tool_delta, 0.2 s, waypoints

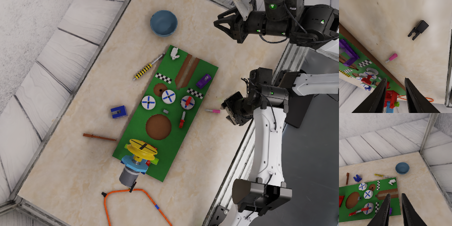R 151 564 351, -74 55 39, 55 16 82, 24. L 212 750 104, -26 97 -1, 54 14 -83, 35. Camera 845, 0 99 13, 100 0 0

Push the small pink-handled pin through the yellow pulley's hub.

R500501500500500500501 L506493498496513544501
